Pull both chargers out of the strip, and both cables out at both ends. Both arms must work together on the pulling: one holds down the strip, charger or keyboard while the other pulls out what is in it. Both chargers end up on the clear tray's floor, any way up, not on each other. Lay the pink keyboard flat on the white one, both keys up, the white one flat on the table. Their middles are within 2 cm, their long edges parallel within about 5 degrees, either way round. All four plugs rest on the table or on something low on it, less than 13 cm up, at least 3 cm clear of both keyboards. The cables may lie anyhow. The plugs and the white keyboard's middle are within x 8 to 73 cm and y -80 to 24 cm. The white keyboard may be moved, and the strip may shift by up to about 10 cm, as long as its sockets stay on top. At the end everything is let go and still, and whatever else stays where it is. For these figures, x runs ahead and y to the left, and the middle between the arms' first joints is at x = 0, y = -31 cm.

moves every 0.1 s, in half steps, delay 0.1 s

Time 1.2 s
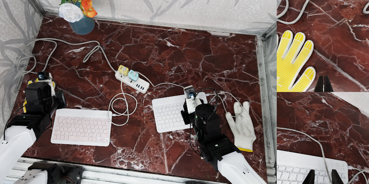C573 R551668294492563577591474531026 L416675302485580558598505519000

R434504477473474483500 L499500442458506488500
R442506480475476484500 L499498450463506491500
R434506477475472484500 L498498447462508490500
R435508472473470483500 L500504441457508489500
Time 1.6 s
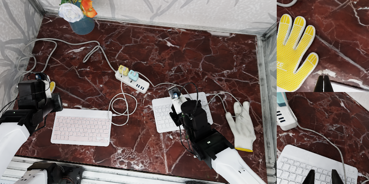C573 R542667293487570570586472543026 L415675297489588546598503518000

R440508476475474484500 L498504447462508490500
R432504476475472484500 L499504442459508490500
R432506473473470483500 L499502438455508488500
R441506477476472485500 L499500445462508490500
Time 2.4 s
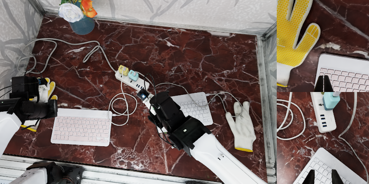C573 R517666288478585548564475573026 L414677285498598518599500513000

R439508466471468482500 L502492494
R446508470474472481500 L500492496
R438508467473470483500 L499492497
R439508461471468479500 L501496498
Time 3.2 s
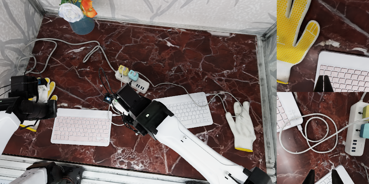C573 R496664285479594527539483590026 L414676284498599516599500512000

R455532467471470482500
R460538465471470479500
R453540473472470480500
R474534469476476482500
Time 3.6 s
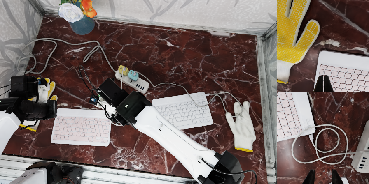C573 R484668285482597514524491597026 L414676284498599516599500512000

R488532466477480483500
R492526471479482484500
R486526477483482486500
R487530475483484486500
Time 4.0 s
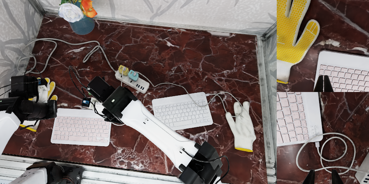C573 R481671284484598508517495598026 L414676284498599516599500512000

R496528473483486486500
R499524476484488488500
R499522476485488490500
R498522477485488490500
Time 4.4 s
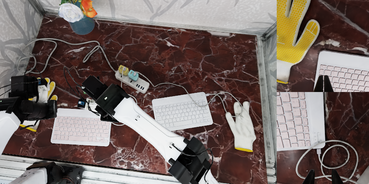C573 R477673284486599504512498599026 L414676284498599516599500512000

R496522476485488490500
R498520477486490489500
R507518474488492490500
R512514474488494490500
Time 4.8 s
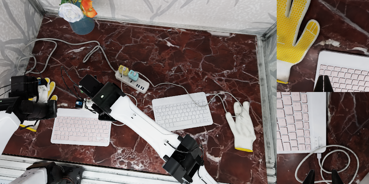C573 R475675285487599501508500600026 L414676284498599516599500512000

R513512475489496491500
R513512475489496491500
R511512479491496492500
R509510482492496495500
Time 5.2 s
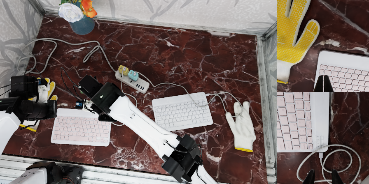C573 R476675283489599499507502600026 L414676284498599516599500512000

R506510487493498496500
R504506493
R501504498
hold
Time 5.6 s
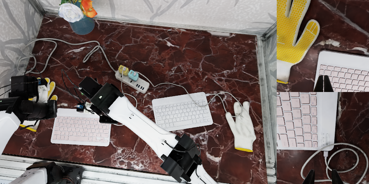C573 R477677281492600495506505600026 L414676284498599516599500512000

R498496503
R499496502
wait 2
R501514503502500497500 L502516504500502500500
R504530505500502493500 L507532507500504500500
R507544507500502488500 L511548509500506500500
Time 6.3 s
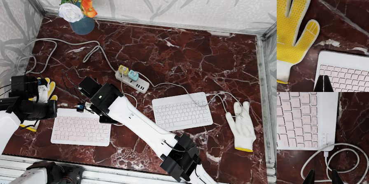C573 R477677281492600495506505600026 L414677285498599516599500512000

R508556510500502486500 L513558509500506500500
R510558511502502485500 L511556505500506500500
R510552511504502483500 L508548505
R508532510505502489500 L504540505
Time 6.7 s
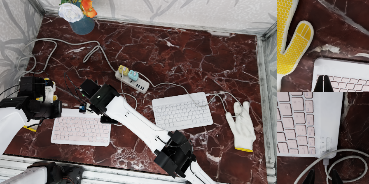C573 R478686282498600493506507600026 L416685286499599514600500509000

R506518509504502493500 L505536503
R508506505503502495500 L502536501
R506502506505502496500 L501536498
R506508506505502496500 L502536497
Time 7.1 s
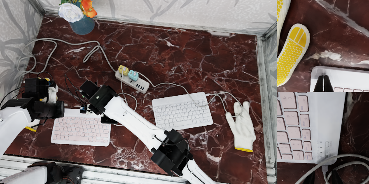C573 R478688282500600494506506600026 L416689287499599515600500509000

R507512504505504496500 L500534496
R505514503 L500534496
R503516502 L502534494
R500512504 L502534494
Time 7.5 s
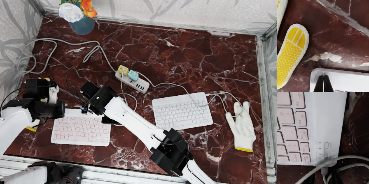C573 R478690282501600494506506600026 L416689287499599515600500509000

R501518503 L502534494
R503520502 L502534494
R503516502 L502534494
R505512503 L502534494
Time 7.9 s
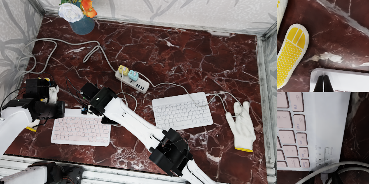C573 R478691282501600495506505600026 L416689287499599515600500509000

R505510503 L502534494
R504510505 L502534494
R505510503 L502534494
R504510505 L502534494
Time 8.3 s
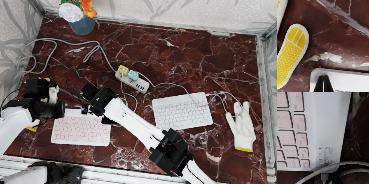C573 R478691282501600495506505600026 L416689287499599515600500509000

R505510503 L502534494
R505510503 L502534494
R505510503 L502534494
R505510503 L502534494
R505510503501504498474 L502534494
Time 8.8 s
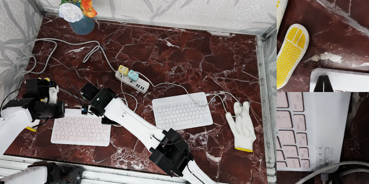C573 R478691282501600495506505600026 L416689287499599515600500509000

R505510503501504498474 L502534494
R502510501498502499489 L502534494
R502508501498502499492 L502534494
R502508501498502499492 L502534494
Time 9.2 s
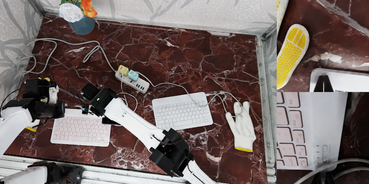C573 R479691282502600496507504600009 L416689287499599516600500509000

R498510503499502502492 L502534494
R498510503 L502534494
R499508502 L502534494
R504506498497500498492 L502534494
R512506493496500495492 L502534494
R515504491495500492492 L502534494
R518502490496500491492 L502534494
R524502489496500488492 L502534494
R529500488495500485492 L502534494
R535498487495500482492 L502534494
R540498483493500481492 L502534494
R548496481491500477492 L502534494
R556494479490502475492 L502534494
R563494479489502472492 L502534494
R571492479489500469492 L502534494
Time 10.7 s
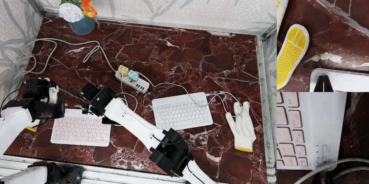C573 R479691282502600496508504600009 L416689287499599516600500509000

R580490487489500472492 L502534494
R590488496492500476492 L502534494
R596486506494500484492 L502534494
R600484518496500488492 L502534494
R584482528499498494492 L502534494
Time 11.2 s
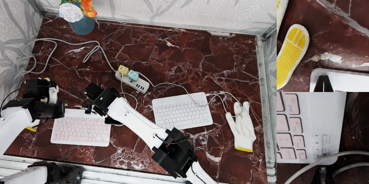C573 R486691283504600493509507599009 L416689287499599516600500509000

R550480529503494502492 L502534494
R528480523506492506492 L502534494
R518480516506492506492 L502534494
R515486514505494503492 L502534494
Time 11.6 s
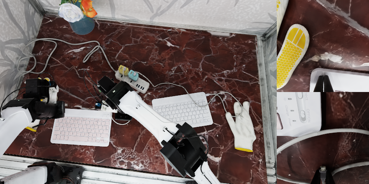C573 R491691286502600493509507599009 L416689287499599516600500509000

R515490514504496500492 L502534494
R514496511 L502534494
R514502511 L502534494
R514502511 L502534494
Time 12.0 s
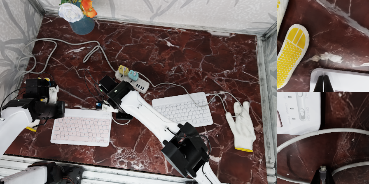C573 R491691286501600493508507599009 L416689287499599516600500509000

R516502512 L502534494
R517502511 L502534494
R517502511 L502534494
R517502511 L502534494
R518502509 L502534494
R517502511 L502534494
R517502511 L502534494
R518502509 L502534494
R517502511504498498518 L502534494
R517502511504498498518 L502534494
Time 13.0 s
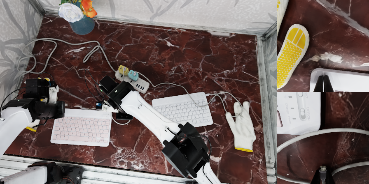C573 R491691286500600493507507599011 L416689287499599516600500509000

R517502511504498498514 L502534494
R516502512 L502534494
R516502512 L502534494
R516502512 L502534494
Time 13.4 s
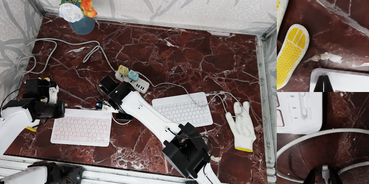C573 R492691286500600493507507599025 L416689287499599516600500509000

R516502512 L502510494
R516502512 L500486496
R512466510 L502462497
R507428507 L501440498
R511400509 L503424502
R516380505 L508424498
R554406501499496494500 L519440489500502500500
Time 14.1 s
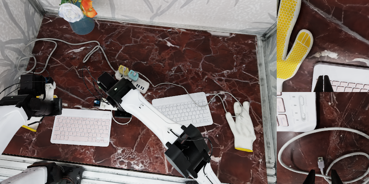C573 R490683288498600496507504600025 L416679290498598518600500508000

R586428503497494493500 L529452485
R598440506499492494500 L529460485
R602442511502490497500 L539464491503500499500
R593440514506488502500 L549466498507500500500
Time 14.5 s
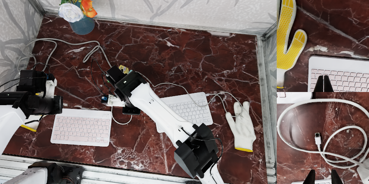C573 R501680289502600492508508599025 L421674289500599517600499505000

R590444515508486503500 L559468500509500501500
R589448521510484504500 L563470505509498501500
R589450524510484504500 L561472508511496502500
R589452524510484504500 L560474510513494501500
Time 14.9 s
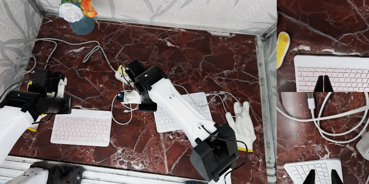C573 R517677292503600491506509599025 L434669289502598520600498499000

R590452522510484504500 L560474510513494501500
R591452520510484504500 L561476513513494501500
R591454518511484502500 L560474517513494501500
R591454518509484501500 L562478518512494503500
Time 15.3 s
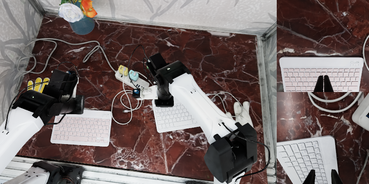C573 R532676296502600492503508600025 L446666290504597525600497496000

R590456515509482501500 L562482518512494503500
R592456516507482500500 L562482518512496503500
R594456513507482500500 L560482517514496504500
R593456514507482500500 L561480520515496502500
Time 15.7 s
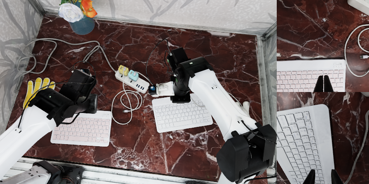C573 R546675300501600493500507600025 L458663291505596528600497493000

R593456510506482499500 L563480521515496502500
R592456509506482499500 L563478524516494501500
R592454509506482499500 L565478525516496501500
R592452509506482499500 L564478522516496501500
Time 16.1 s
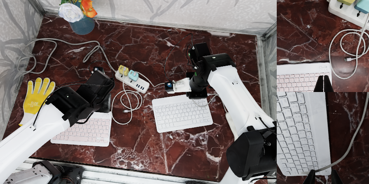C573 R561675303500600493497507600025 L470660293506594533599497490000

R592456509506482499500 L566478523516496501500
R590464508504484498500 L569478522518496502500
R581472504502484497500 L564480522515496502500
R574494502499486497500 L561482520515498502500
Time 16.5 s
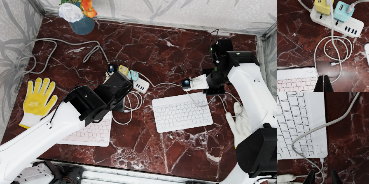C573 R576672307500600496494504600025 L483657295508592538599497487000

R568516501499486497500 L556484519514498504500
R565530499497488498500 L549484517514498504500
R552526500499490497500 L538488515511496505500
R531512496499490497500 L529490514511496505500
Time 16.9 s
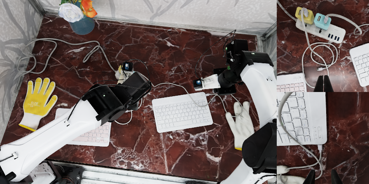C573 R586677308500600496492504600025 L494655296510590542599497484000

R513500494499492497500 L525492513511496505500
R505492492499492497500 L523492512510496504500
R504490490497494498500 L521492511508496505500
R503490488497494498500 L516494512508496505500
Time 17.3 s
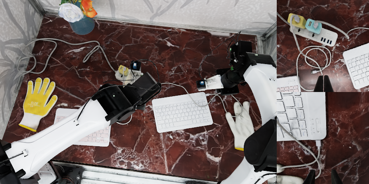C573 R588678309501600498491502600025 L499653297510589544599497483000

R503490488497496498500 L511496512508496505500
R503490488 L508498510507496504500
R502490489 L509496508507496504500
R501490491 L511496509507496504500
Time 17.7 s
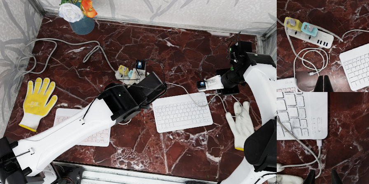C573 R588678308501600496489504599025 L502653298510589545598498483000

R499490494 L507498507507496504500
R499490497 L500500507507496504500
R500490500 L496502507507496504500
R501490503 L495500508505496503500
